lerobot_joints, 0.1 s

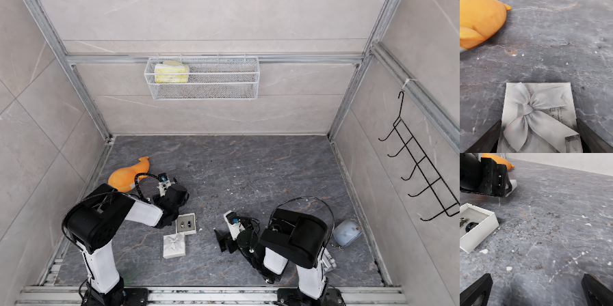R joints 57 108 11 73 19 9, 241 -44 36, 76 54 -37, 58 -82 0, 94. L joints -30 108 38 22 -38 -35, 388 200 19, 77 27 -58, 34 -94 1, 73. Camera -129 -57 880, 65 0 -76, 0 -100 0
{"right_j1.pos": 56.6, "right_j2.pos": 108.5, "right_j3.pos": 11.4, "right_j4.pos": 73.5, "right_j5.pos": 19.4, "right_j6.pos": 9.1, "right_grip.pos": 99, "left_j1.pos": -30.4, "left_j2.pos": 108.2, "left_j3.pos": 38.4, "left_j4.pos": 22.1, "left_j5.pos": -38.3, "left_j6.pos": -34.5, "left_grip.pos": 77}

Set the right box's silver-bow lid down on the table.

{"right_j1.pos": 56.6, "right_j2.pos": 108.5, "right_j3.pos": 11.4, "right_j4.pos": 73.5, "right_j5.pos": 19.4, "right_j6.pos": 9.1, "right_grip.pos": 100, "left_j1.pos": -30.4, "left_j2.pos": 109.5, "left_j3.pos": 39.1, "left_j4.pos": 22.7, "left_j5.pos": -40.2, "left_j6.pos": -34.1, "left_grip.pos": 75}
